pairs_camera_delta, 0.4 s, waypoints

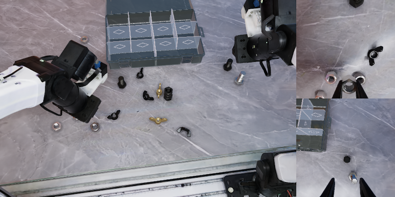R 251 -129 727, -8 -10 99, 99 -12 6, 40. L -159 32 728, 13 29 95, 86 44 -25, 23. Camera 706, 0 -49 -87

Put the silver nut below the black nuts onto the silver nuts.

R: position x=+0 y=+0 z=+0 rotation rx=+0.1 ry=+0.1 rz=+0.0 grip=+1 | L: position x=-33 y=-2 z=-1 rotation rx=+1.9 ry=-2.8 rz=-5.5 grip=-4
